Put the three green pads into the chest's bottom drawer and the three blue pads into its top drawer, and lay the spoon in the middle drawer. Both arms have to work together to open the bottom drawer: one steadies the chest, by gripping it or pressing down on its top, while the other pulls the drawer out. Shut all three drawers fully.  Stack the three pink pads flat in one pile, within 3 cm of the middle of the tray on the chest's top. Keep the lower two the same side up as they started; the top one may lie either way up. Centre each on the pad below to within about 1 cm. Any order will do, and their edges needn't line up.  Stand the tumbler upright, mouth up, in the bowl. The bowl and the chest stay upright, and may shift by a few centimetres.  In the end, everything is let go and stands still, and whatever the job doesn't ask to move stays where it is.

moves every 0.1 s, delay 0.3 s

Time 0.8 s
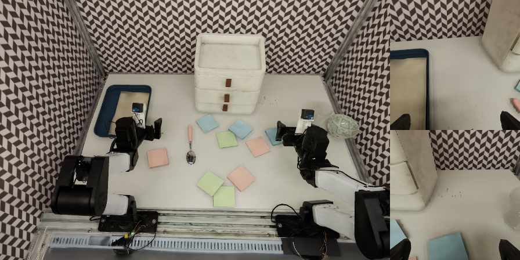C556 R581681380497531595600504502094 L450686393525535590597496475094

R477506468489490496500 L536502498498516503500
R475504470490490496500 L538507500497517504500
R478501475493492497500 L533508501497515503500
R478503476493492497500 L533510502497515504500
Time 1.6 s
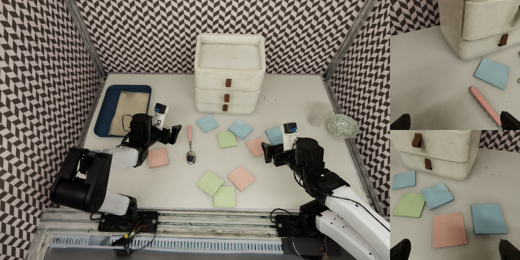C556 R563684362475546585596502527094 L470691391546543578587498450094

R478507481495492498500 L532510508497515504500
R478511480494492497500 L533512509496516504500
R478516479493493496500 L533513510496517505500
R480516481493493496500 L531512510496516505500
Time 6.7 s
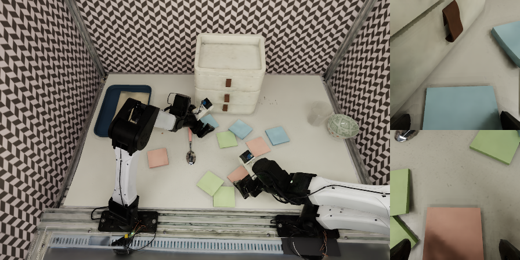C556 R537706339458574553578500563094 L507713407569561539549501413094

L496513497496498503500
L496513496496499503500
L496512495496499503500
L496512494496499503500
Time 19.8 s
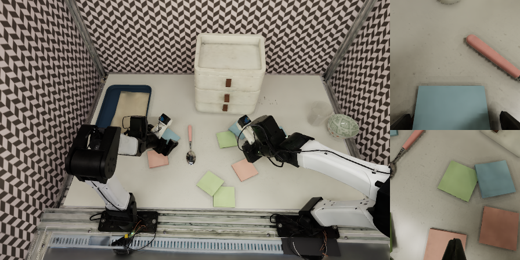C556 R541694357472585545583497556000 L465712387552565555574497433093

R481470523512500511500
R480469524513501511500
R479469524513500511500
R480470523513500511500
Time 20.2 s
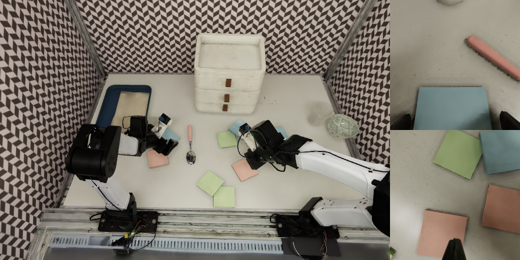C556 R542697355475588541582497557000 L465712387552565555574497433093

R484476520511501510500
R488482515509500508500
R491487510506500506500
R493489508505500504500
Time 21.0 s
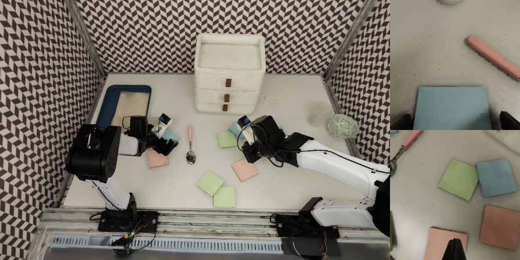C556 R537689361468580551583498556000 L465712387552565555574497433093

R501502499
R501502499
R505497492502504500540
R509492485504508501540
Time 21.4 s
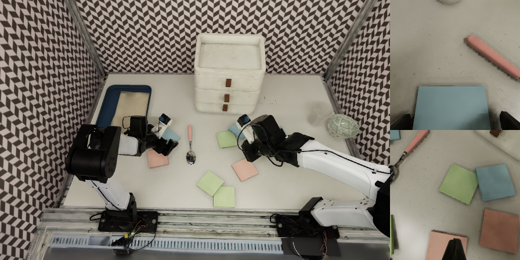C556 R537689361467579551583498556000 L465712387552565555574497433093

R512498472507509504540
R516512461507510504540
R516520470504509502540
R515528482504511502529
R512531492506512504512
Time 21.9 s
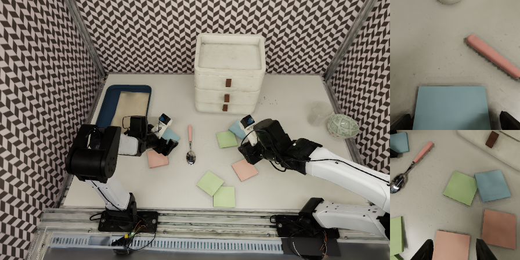C556 R537685354463572559584499554065 L465712387552565555574497433093

R511536490506510504505
R509524495505508504500
R505514501505508504500
R503512503505507503500
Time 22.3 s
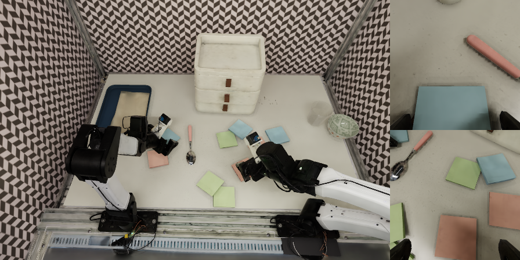C556 R541694346465569563587499550093 L465712387552565555574497433093

R504517500504505501500
R506520499502505500500
R505517499502504500500
R504515499502504500500
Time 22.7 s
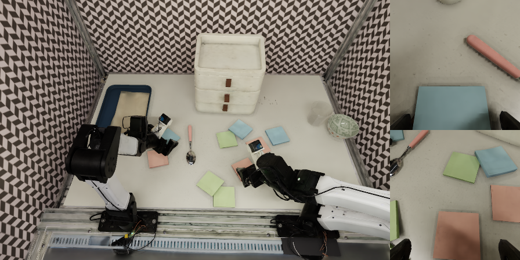C556 R541697346465565567589501546093 L465712387552565555574497433093

R505515499502504499500
R506516499501504499500
R506516499501504499500
R506513499501503499500
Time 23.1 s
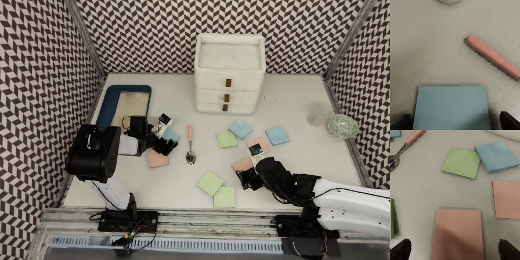C556 R541701346465564569589501545093 L465712387552565555574497433093

R506510499501503498500
R506508499501503498500
R506508499500503498500
R507509499500502497500
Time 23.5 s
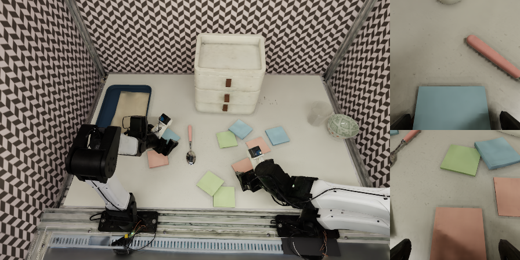C556 R541703346465563569590501544093 L465712387552565555574497433093

R507509499500502497500
R506508498500502497500
R504506499
R502502500
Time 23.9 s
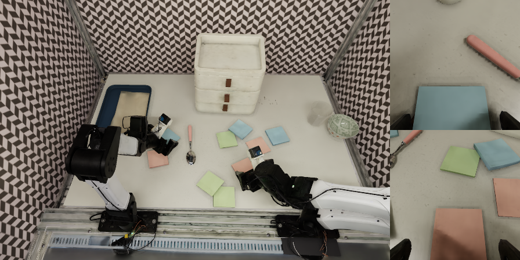C556 R541703346465562570590501543093 L465712387552565555574497433093

R502501500
hold
hold
hold
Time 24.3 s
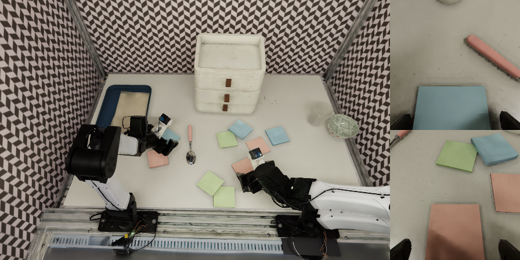C556 R542705345468563571591499542093 L465712387552565555574497433093

hold
R495505504501500503500
R492510507501499504500
R491510508501499504500
R491507507501499504500
R490502507502498505500
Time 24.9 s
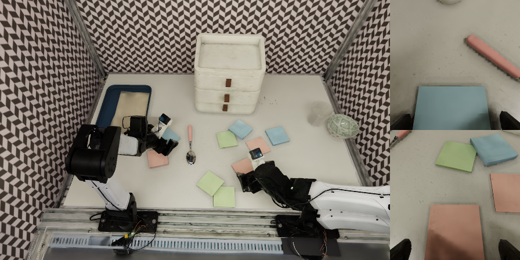C556 R542706346468562571591500542093 L465712387552565555574497433093

R492503506502498504500
R494504504501498502500
R495504502
R496504502500498501500
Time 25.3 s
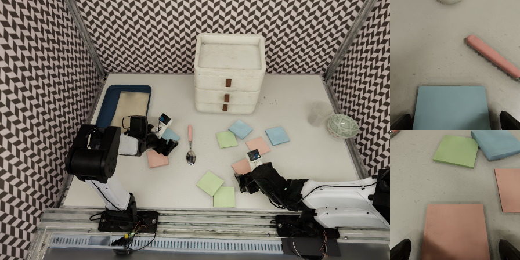C556 R541710347468562571591500541093 L465712387552565555574497433093

R498507501
R499508501499498499500
R498506501
R497503501
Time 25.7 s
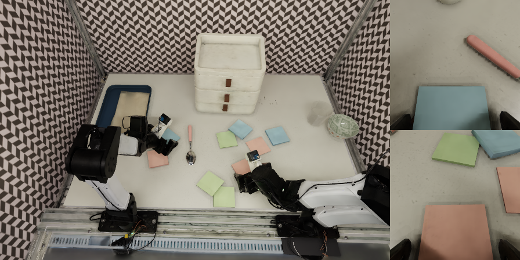C556 R541712347468562572591501541093 L465712387552565555574497433093

R499504500
R499504499
R500504499498498499500
R500504499498498498500
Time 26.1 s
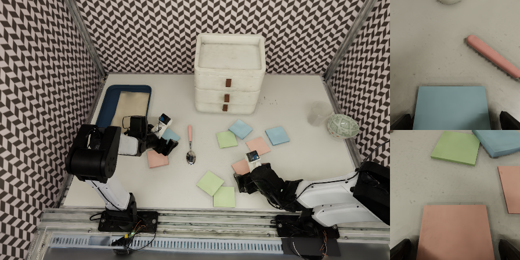C556 R541713348468561572591501541093 L465712387552565555574497433093

R500504499498498498500
R500504498498498498500
R500504498
R500503498
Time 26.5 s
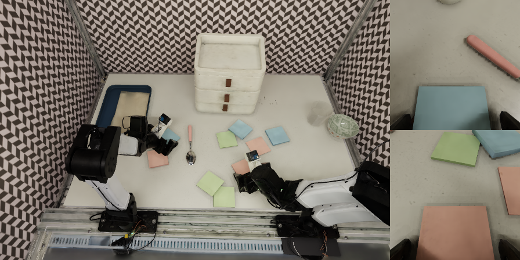C556 R541713348467561572591501541093 L465712387552565555574497433093

R500503498
R501503498
R501503498
R501503498
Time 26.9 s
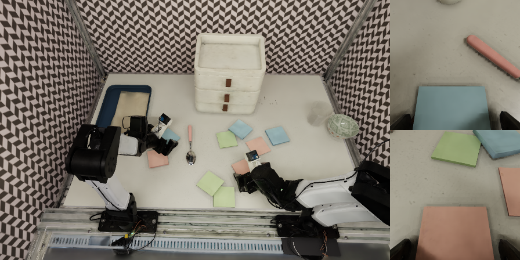C556 R541713348467561572591500542093 L465712387552565555574497433093

R501503498
R501503498499500499460
R502503498499500499460
R502503498499500499460
R502503499499500499460
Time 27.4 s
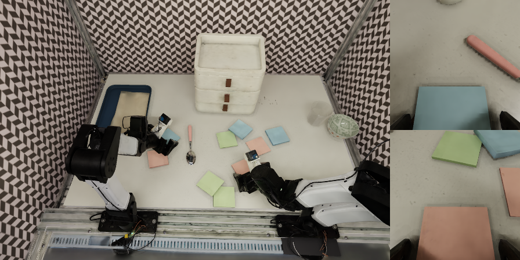C556 R540713348467562571591500542075 L465712387552565555574497433093

R502503498499500499460
R502502498
R502486498
R502470499
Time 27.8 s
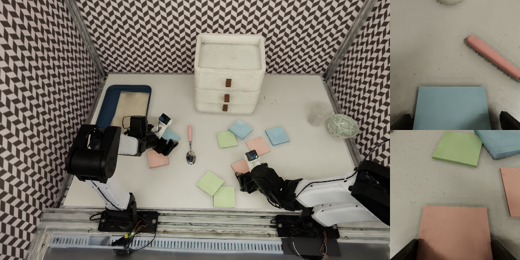C556 R540713348467562571591500542075 L465712387552565555574497433093

R502472500
R499477504502502502490
R497486506503502502490
R495486508505502504490
R491480511507502506490
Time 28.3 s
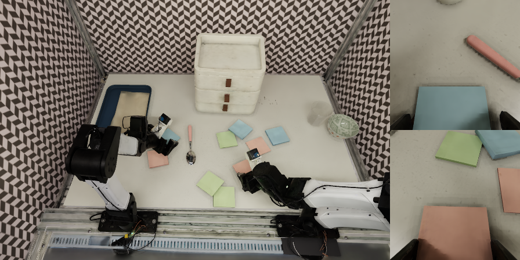C556 R542709346467566568590500544075 L465712387552565555574497433093

R489478513507502508490
R489478513507502508490
R489480512507502507490
R492484509506502506490
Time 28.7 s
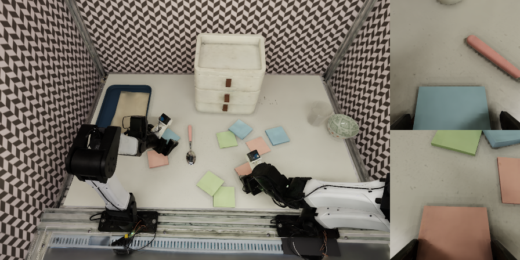C556 R543711345470569565590497544075 L465712387552565555574497433093

R496489506505502503490
R499495503503501502490
R500498502
hold
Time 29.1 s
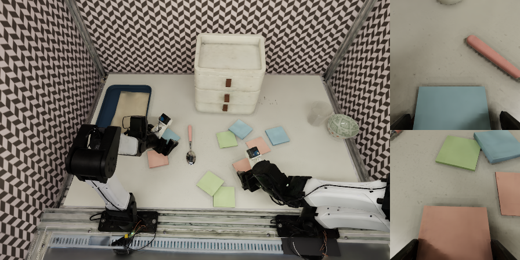C556 R541707347467564569590500543075 L465712387552565555574497433093

R501502499
R501503498
R501503498
R502503499
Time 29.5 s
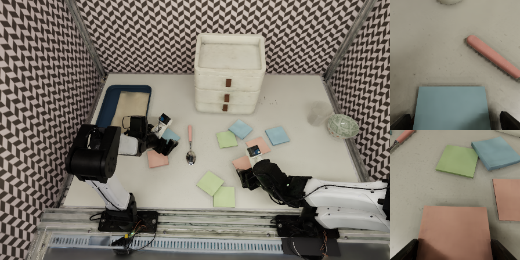C556 R540705348467562571591501542075 L465712387552565555574497433093

R502503499
R502503499
R501503498
R501503498
R502490501496498496490 L499493502500499501500
R504476504494497493490 L497486503501498501500
R499463511495496495490 L499484505500496502500
R494460516497496498490 L501488506498494503500
R494470515497495498490 L503495504496492503500
R496485507496495497490 L501502500495493503500
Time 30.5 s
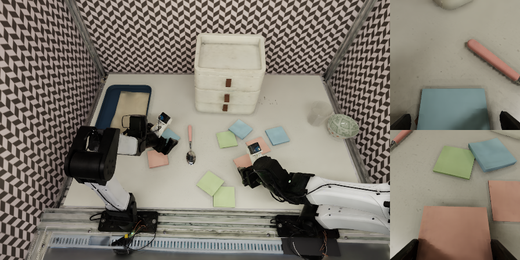C556 R541698351468563571591500541075 L465708388551563558575499434093

R494483510497495498490 L505501499495492503500
R493477515497496499490 L511498500495491503500
R493468523498497500490 L518494500495491503500
R492473516499497500490 L512495501496491503500
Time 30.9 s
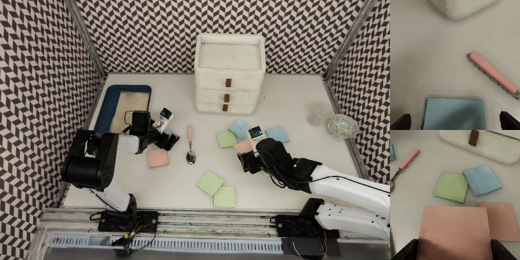C556 R540689356468564570591500542075 L467706389547565559578500438093

R492474515499496500490 L513496501495491503500
R493476516498496499490 L517497499495492503500
R492470523498497500490 L525495498495493503500
R493475518499497500490 L517498499496494503500
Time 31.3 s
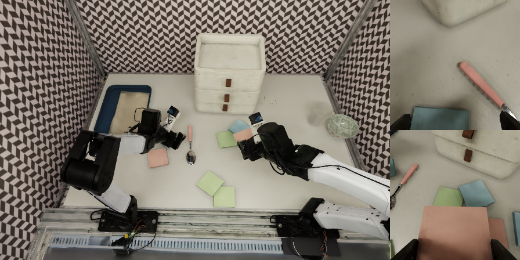C556 R540680363469563571591500540075 L473703389544567560581501441093

R493476517499496500490 L516500499495494503500
R494477518498497500490 L519503498495494504500
R493471525498498500490 L527503498494495504500
R493476519499497501490 L520506498494497504500
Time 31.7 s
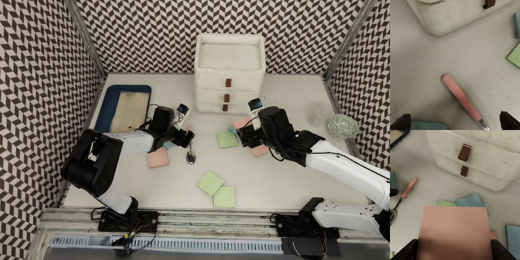C556 R539671371469563571591500540075 L483700388542568560582500443093

R493477518499497501490 L517509499494496505500
R494478520498497500490 L519511498493497505500
R492472527498497500490 L527511499493498506500
R493477520499497501490 L520510498494498505500
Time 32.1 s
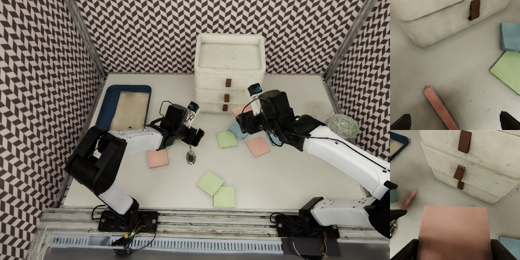C556 R538663379469562572592500539075 L492697388541569559582500443093

R493479520499497501490 L518511499494498505500
R493481521498497500490 L518512500494498506500
R492476530 L527512501493500506500
R493481522 L520511499494500506500
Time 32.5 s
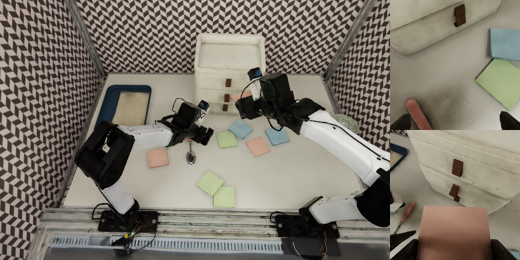C556 R538655387470561573593500538075 L501697388541571557581499442093

R494483522499497501490 L518512500494500506500
R493485525499497500490 L518513500494500507500
R491481534 L526514502493501507500
R492487525 L518514500494501506500
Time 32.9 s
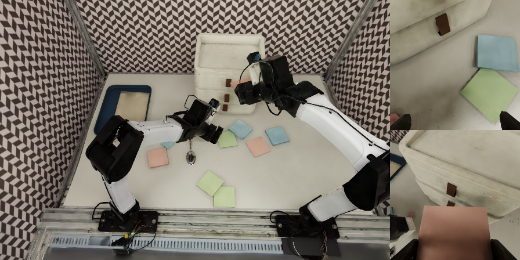C556 R537647396470561573593500537075 L510696388541573554580499440093

R493490525499497501490 L517515500494501507500
R492493527498497501490 L518516500494502508500
R491489538499498501490 L527516502494503508500
R492494529 L519516500494502507500
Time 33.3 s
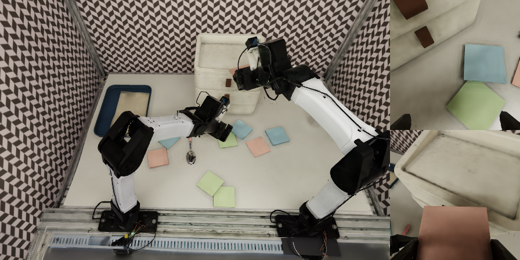C556 R536642406471560574593500537075 L518696389542575551578498438093

R492501528498497500490 L517518500494503507500
R491505530498497500490 L517521501494503508500
R489503537 L522521502494505508500
R491507529 L518521498494505507500
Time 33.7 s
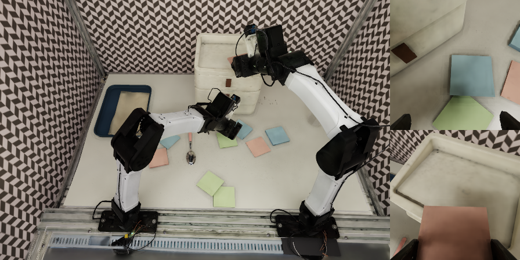C556 R535639417471559575593500536075 L528696391542577547576499435093

R491510523498497500490 L511522496494504507500
R491509518498497500490 L505522496495504507500
R490506519 L505522497496504507500
R491507517 L505522497496504506500
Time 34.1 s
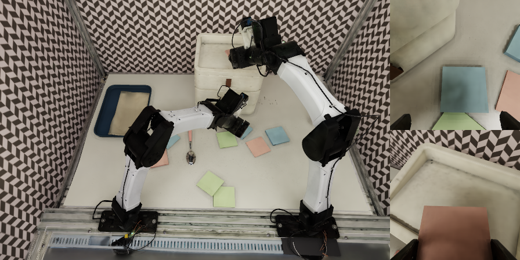C556 R533639427472559576594500535075 L534697393542579545574499433093

R493509513 L504521496496504506500
R494510511499498501490 L504520496496504506500
R494509509 L503519496497504506500
R494507510 L503519496497504505500
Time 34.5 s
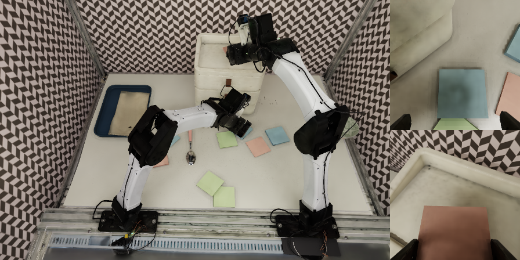C556 R532640433472558576594500535075 L536698394541580544574499432093

R493507512 L503520495497504505500
R493507513 L503520495496504505500
R495507508 L503518496497503505500
R496506505498497500490 L501517495497503505500
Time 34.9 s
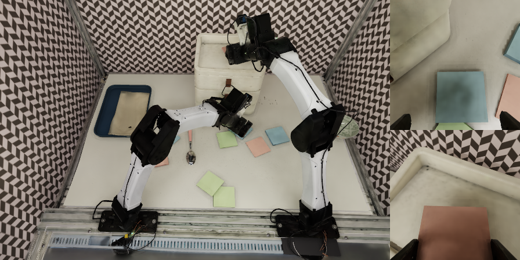C556 R531641436472558576594500535075 L538699395541581543572500431093

R497506502498497500490 L500517495497503505500
R496505502499497501490 L499517494497502505500
R496507501498497501490 L500517495497502505500
R496507501498497501490 L499515495497502504500
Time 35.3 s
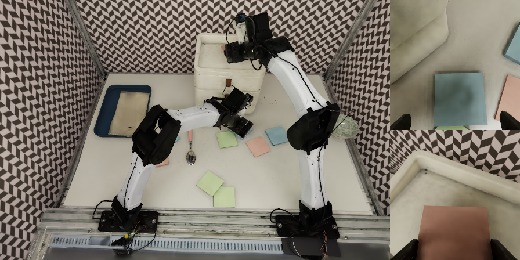C556 R530641438472558576594499535075 L538700395541581542572499431093

R497507501 L499510497498501503500
R498506501 L499504498
R498504501
R499503501 L501498501
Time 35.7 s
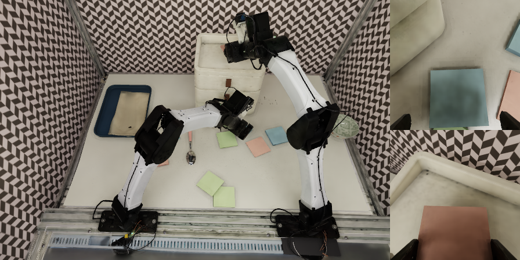C556 R530642438470558576593500537075 L538704393538584539571500429093

L500498501
hold
R500497500
R501496500
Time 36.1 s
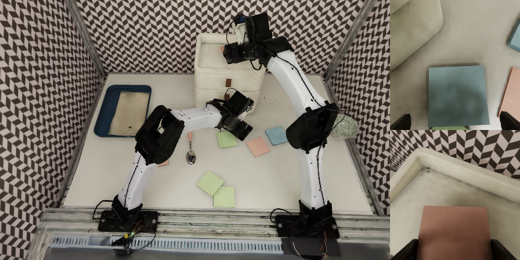C556 R529644438469559574593501538075 L538704393538584539571501429093

R501496500
R500497500
R500498500
hold
hold
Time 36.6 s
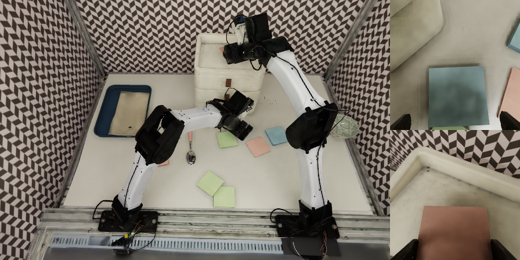C556 R529643438469559574593501538075 L538704393538584539571501429093

R498504505501501500490 L505506503501499500500
R496509510 L508511506501497499500
R495511512502501500490 L510513507501497499500
R494514512 L509515507501497499500
R495513509 L507513506501497499500
R497512508 L506509507501497499500
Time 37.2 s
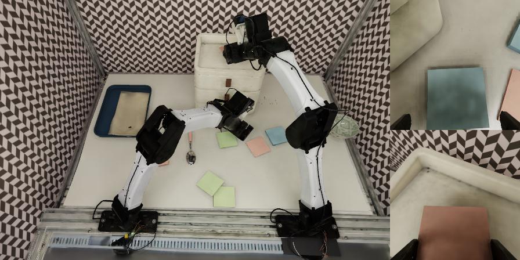C556 R529645439469559574593501538075 L540706394538584539570500429093

R498510506 L505506507502497499500
R498507505 L504506506502497499500
R498509504 L503507505501497499500
R499511503500501499490 L503509504
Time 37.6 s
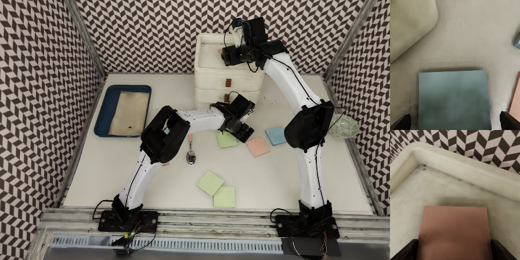C556 R528648441469559575593501538075 L541710394538584538571500429093

R500507502 L502511503
L502508503
L501505503
L501504503
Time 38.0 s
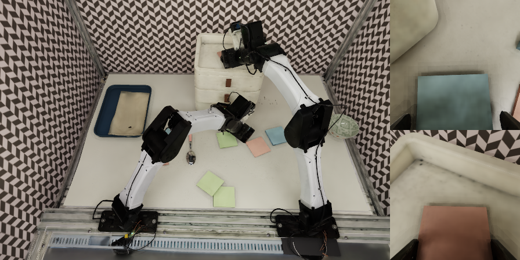C556 R528652442469560574593501538075 L541711395538584539571500430093

L501504502
L500504502
L500504502
R501500498 L500504502
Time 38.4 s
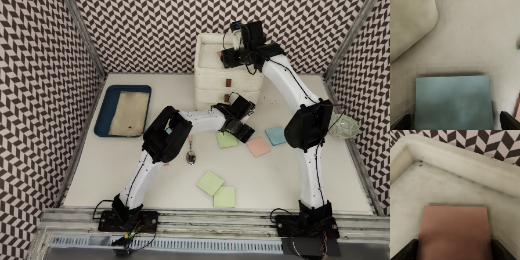C556 R528652443470559575593501537075 L541712395538584539571500430093

R501500497 L500504501
R501500497 L500503500
R501501497
R501501497
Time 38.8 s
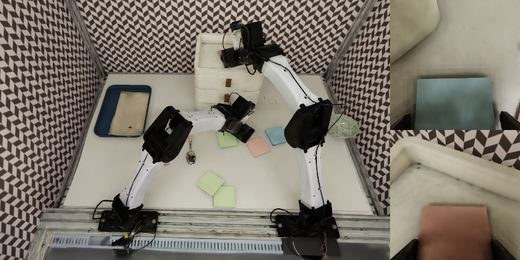C556 R528652443470558576593500537075 L542712395538584540572500431093

R501501497
R501500497
R501501498499500500520 L499500500500501500460
R501501498499500500520 L499500500500501500460
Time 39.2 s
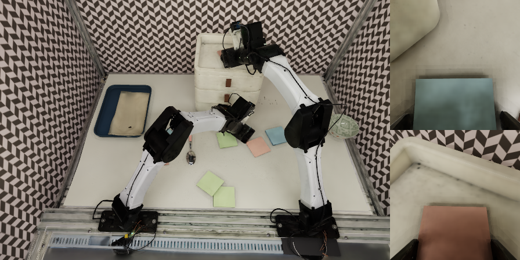C556 R528652443470558576593500537075 L542713395537584540573500431093

R501501498499500500518 L499500500500501500460
L499500500500501500460
L500500499500501500460
hold
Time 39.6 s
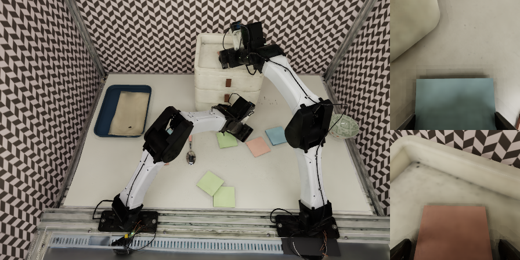C556 R528652443471558576593500536093 L542713395537584540573500431077

L498491499500500500490
L497482498
L487476496501497500490
L478469494503495498490
R500500499 L466465489503493498490
R500501499499499500500 L461462489503491497490
R500502499 L464461494504491496490
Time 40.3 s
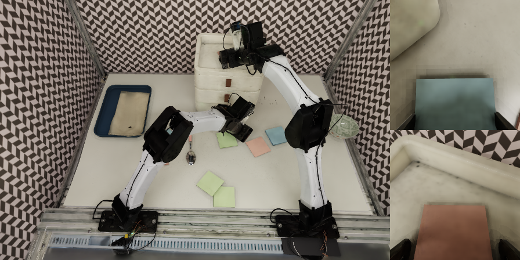C556 R528652443471559576593500536093 L539713394536584539573501432077

R502497496498500499500 L462464497504490496490
R504494493497501499500 L460467497504490497490
R505490490497501498500 L459470495503490498490
R506476491502504500500 L458469495503491498490
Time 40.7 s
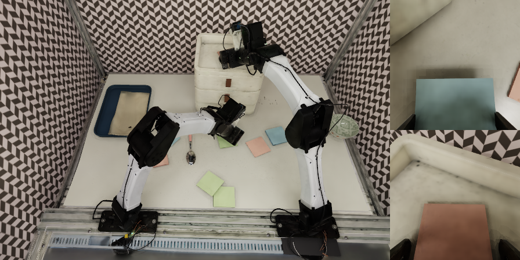C556 R529652443471559575593500536093 L528706388534585541576501436077

R507462492507508503500 L457469496503491498490
R508452493510510504500 L458472495502491499490
R504448485513511506500 L456472495501491500490
R499452478514512506500 L455473494501491500490
